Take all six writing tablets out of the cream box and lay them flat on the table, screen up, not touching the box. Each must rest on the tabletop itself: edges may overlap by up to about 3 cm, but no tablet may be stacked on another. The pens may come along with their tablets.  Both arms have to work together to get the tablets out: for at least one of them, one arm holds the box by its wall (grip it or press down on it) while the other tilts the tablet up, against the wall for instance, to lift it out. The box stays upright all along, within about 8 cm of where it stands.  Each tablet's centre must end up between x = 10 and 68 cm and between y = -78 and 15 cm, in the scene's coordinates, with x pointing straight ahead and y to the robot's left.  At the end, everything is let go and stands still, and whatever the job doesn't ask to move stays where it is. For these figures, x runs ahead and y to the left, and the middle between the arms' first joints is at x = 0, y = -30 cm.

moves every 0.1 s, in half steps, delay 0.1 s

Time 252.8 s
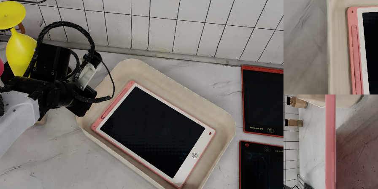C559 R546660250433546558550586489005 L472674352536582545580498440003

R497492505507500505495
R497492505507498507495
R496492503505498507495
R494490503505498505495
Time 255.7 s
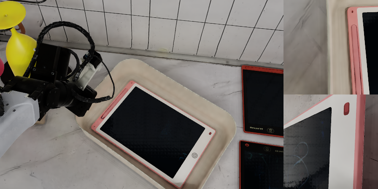C559 R551681250447564556572569489035 L472674352536582545580498440003

R586520466492488473500
R534522451486476484500
R511518450483476492500
R500458458485478496500
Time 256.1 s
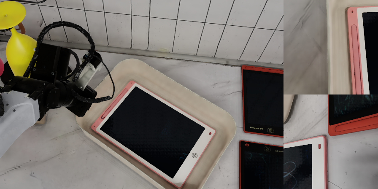C559 R568679252460568562579560485035 L472674352536582545580498440003

R501406464488482498500
R490388485483488496509
R473408498475492497509
R447464527462500499505
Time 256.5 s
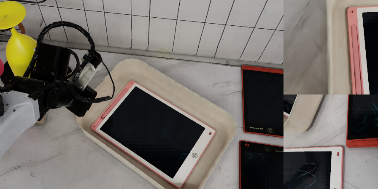C559 R569660255459565563582557494041 L472674352536582545580498440003

R444498562455516494500
R446512596456528488500
R456504623465536481500
R462492636473540477500
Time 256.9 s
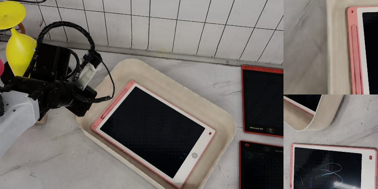C559 R555656265455576547582556488043 L472674352536582545580498440003

R462484638479538477500
R462496632479536477500
R460514624474532475500
R463544614470528476500
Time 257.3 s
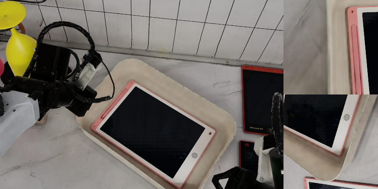C559 R544650292465581547582551474043 L472674352536582545580498440003

R464564606468526474500
R467580597466524472500
R465586596466522472500
R486570548470516476500
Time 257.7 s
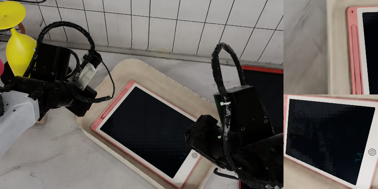C559 R533654316472586544581545462043 L472674352536582545580498440003

R508558499475512477500
R527544460475508477500
R525528462481506480500
R522524469485504480500
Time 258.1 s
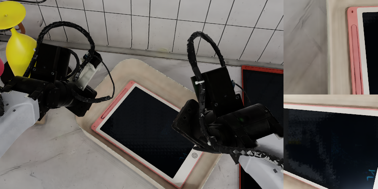C559 R530659323476589540580541456043 L472674352536582545580498440003

R520526471485502482500
R519524473488502484500
R513520480488500487500
R510518485491500491500
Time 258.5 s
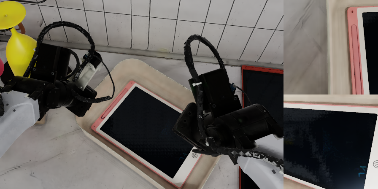C559 R531661321482591537581535453043 L472674352536582545580498440003

R507514491493500495500
R503512495
R500510498
R498506500
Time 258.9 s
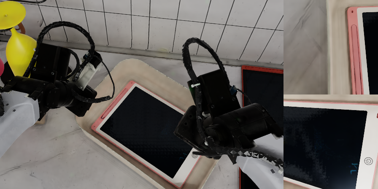C559 R533662319485593534582531452043 L472674352536582545580498440003

hold
hold
hold
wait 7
R502536498481502496531
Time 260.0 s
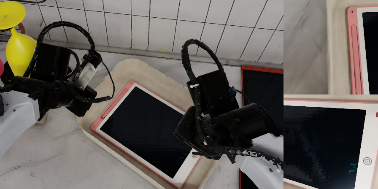C559 R533663319485593534582531452043 L472674352536582545580498440003

R505576493460504491531
R510608486446506487517
R522628467437508484500
R528612454446508487500
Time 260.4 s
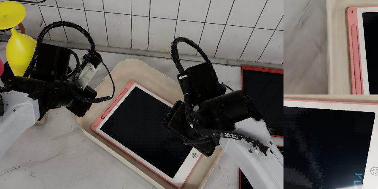C559 R531672323488597523583522449074 L472674352536582545580498440003

R526584456461506493500
R526544466477508497500
R519522479488508498500
R518520481490506497500
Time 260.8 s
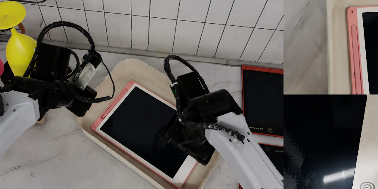C559 R532684319492599506584510446074 L472674352536582545580498440003

R514516486492506499500
R514522486492506499500
R514526486492506499500
R512526486492506499500
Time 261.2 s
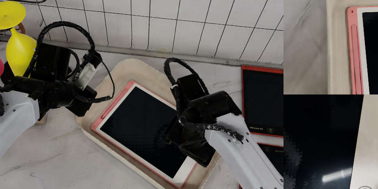C559 R532686318492600505584509446074 L472674352536582545580498440003

R513524488494506499500
R513522488494506499500
R513522488494506499500
R513522488494506499500
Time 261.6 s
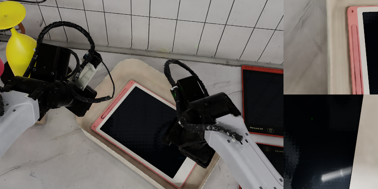C559 R533687318492600505584509446074 L472674352536582545580498440003

R513522490494506499500
R513522490494506499500
R513522490492506499500
R513520488492506499500
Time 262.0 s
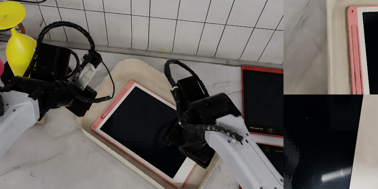C559 R533687318492600506584510446074 L472674352536582545580498440003

R513520488492506499500
R513522488492506499500
R513522488492506499500
R513522488492506499500
R513522488492506499500
R513522488492506499500
R511506490492506499500
R509490491492506499500
R511490490492506499500
R515490488492506497500
R516500484492506497500
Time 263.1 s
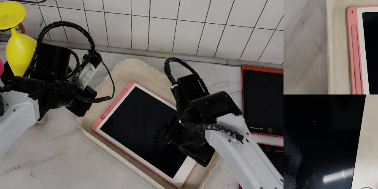C559 R532686319492599506583510446074 L472674352536582545580498440003

R514502486492506497500
R515502488492506497500
R514502486492504497500
R513502488494504497500
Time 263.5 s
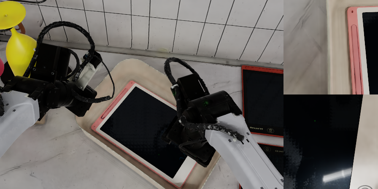C559 R533686318492600505583509445074 L472674352536582545580498440003

R511502492494504499500
R507502495
R503502495
hold
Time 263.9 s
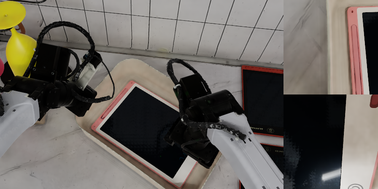C559 R534686317493600503582507444074 L472674352536582545580498440003

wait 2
R498506500
R498512500
R498516500
R498522500
R500526498
R500526500
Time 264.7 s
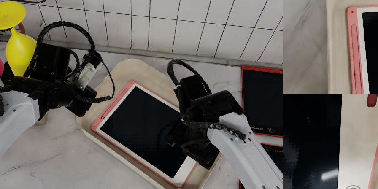C559 R535687317493600502582507443074 L472674352536582545580498440003

R498522500
R498514502
R498512502
R500510502
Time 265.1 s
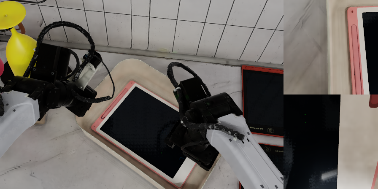C559 R535688317493600502582507443074 L472674352536582545580498440003

R500510500
R500510500
R500510498
R502510498
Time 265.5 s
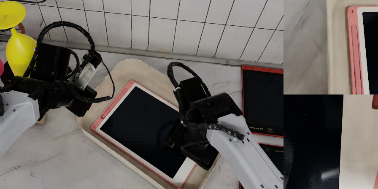C559 R534689317493600502582507443074 L472674352536582545580498440003

R502510498
R502508500
R502508498
R502508500
R504508499
R496506503502498500500
R491504505503494504500
R483502508505490505500
R478502513507484507500
R470502516507480509500
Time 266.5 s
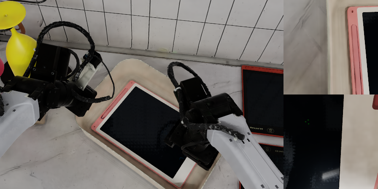C559 R534689317492600502582508443074 L472674352536582545580498440003

R464500519510476511500
R459500524510478513495
R457500524510478515495
R457500526510482513500
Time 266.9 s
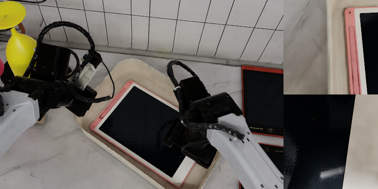C559 R533688318490599503585510449072 L472674352536582545580498440003

R457502522508486511500
R460502520507488509500
R464502515507490509500
R465502513507490509500
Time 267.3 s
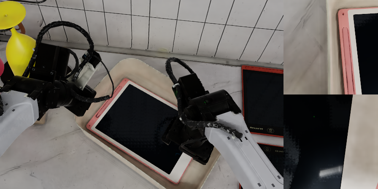C559 R532688320488599503586512451070 L472674352535582545580498440003

R465502513507490509500 L504500497
R465502513507490509500 L504500497
R465502513507490509500 L504500497
R467502513507490509500
R467502513507492507500
R471502512507494507500
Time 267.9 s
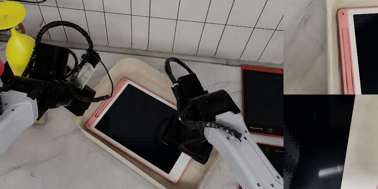C559 R531688320488599503587513452070 L472674352535582545580498440003

R479504511505496505500 L504502497
R487504510505498505500 L506500497
R487504510505500505500 L506502497
R489504510505500505500 L506502497
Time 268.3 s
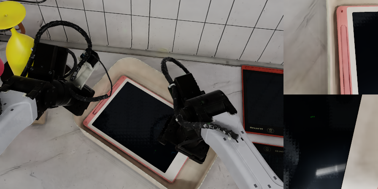C559 R529688320487599504588514454070 L471674352535582545581498441003

R489504510505500505500 L506502497
R489504510503500506500 L506500497
R489504510503500506500 L506500497
R489504510503500506500 L504502497
R489504510505500505500 L504502497
R489504510505500505500 L504502497
R489504510503500506500 L504502497
R489504510503500506500 L504502497
R461490525514492512500 L504502497
R435476543523484519500 L504502497
R425470557531486522500 L504502497
R424464567539490523500 L505502495
R432460562543492520500 L513502488496506499498
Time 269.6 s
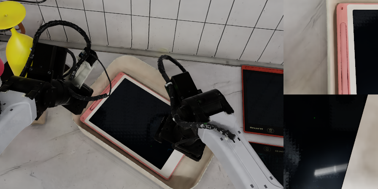C559 R526688322485599506589517457070 L469674354532582548582501443004

R434458562547494518500 L518502487495506497498
R436454561551496517500 L518502485495506497498
R436450561554496515500 L518502485495506497498
R436448561556498515500 L518502485495506497498
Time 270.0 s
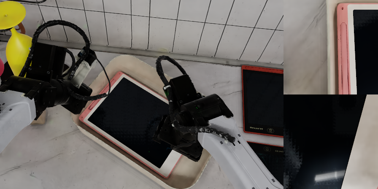C559 R526688322486598513589518459070 L469674354532582548582502443004

R437446559556498515500 L518502485495506497498
R437442559558498514500 L518502485495506497498
R437440559558498514500 L518502485495506497498
R437438557558498514500 L518502485495506497498
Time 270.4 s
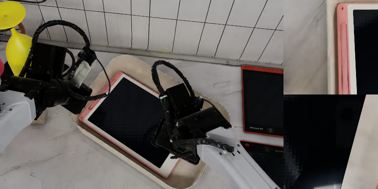C559 R526687322491597524591518462070 L469674354532582548582502443004

R437436555558498514500 L518502485495506497498
R437432553558498514500 L518502485495506497498
R437430553557498516500 L518502485495506497498
R436428551557498516500 L518502485495506497498
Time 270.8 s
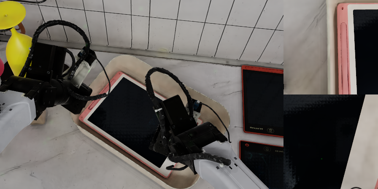C559 R526687322497593536592517464070 L469674354532582548582502443004

R436426549557496518500 L518502485495506497498
R436424547557494518500 L518502485495506497498
R436420545557494520500 L520502485495506497498
R437422541555492519500 L520502485495506497498
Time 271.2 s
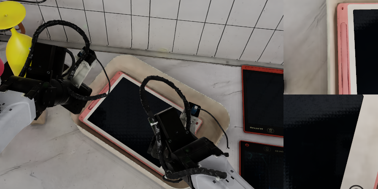C559 R526687322501588548593517466070 L468674354531582548582502443004

R440422534553490519500 L520502485495508495498
R451434523545490516500 L520502485493508495498
R461446513536490513500 L522502485493508495498
R476462503523494509500 L522502485493508495498
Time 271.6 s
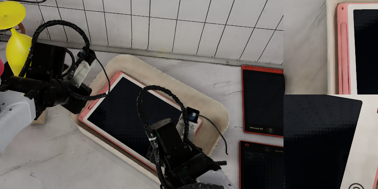C559 R525687322504581559594518469070 L468674354531582549582502443004

R489478493511496505500 L522502485493508495498
R487478494507498507500 L520502485495508495498
R487478494505496507500 L520500485495508495498
R487478494503496508500 L520502485493508495498
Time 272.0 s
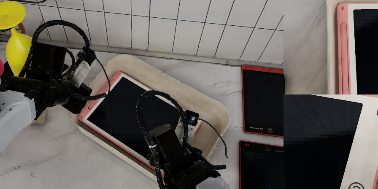C559 R525687322505578563594518471070 L468674354531582549582502443004

R487478494503496508500 L520502485495508495498
R487478494503496508500 L520502485495508495498
R487478494503496508500 L520502485495508495498
R487478494503496508500 L520502485495508495498
R487478494503496508500 L520502485495508495498
R487478494503496508500 L520502485493508495498
R487478494503496508500 L520502485493508495498
R487478494503496508500 L520502485495508495498
R487478494503496508500 L520502485495508495498
R487478494501496508500 L520502485493508495498
R469468506510496513500 L520502485493508495498
R450458519517494518500 L520502485495508495498
R450456521517500520500 L520500485495508495498
R448454521517506522500 L520502485493508495498
R449454523515512522500 L520502485495508495498
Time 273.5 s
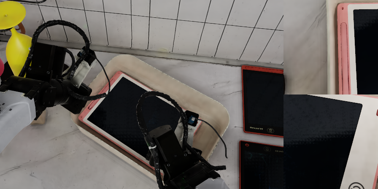C559 R525687322505577563594518470070 L468674354531582549582502443004

R449454525515516524500 L520502485495508495498
R449454525514518526500 L520502485493508495498
R449454527516518528500 L520502485493508495498
R447452527516518532500 L520502485495508495498
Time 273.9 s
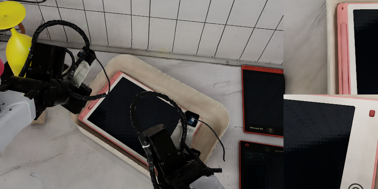C559 R526687323512577563591517462071 L468674354531582549582502443004

R445452528519518534500 L520502485495508495498
R446450530521516537500 L520502485493508495498
R444448530522516539500 L520502485493508495498
R442444530524514543500 L520502485495508495498
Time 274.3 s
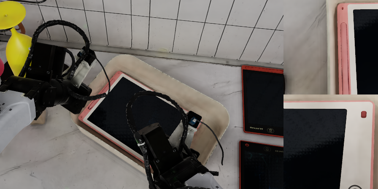C559 R526687324516576563587520455071 L468674354531582549582502443004

R440442532526512545500 L520500485495508495498
R442442532529510547500 L520502485493508495498
R442442530529508547500 L520502485493508495498
R447446525528506545500 L520502485493508495498
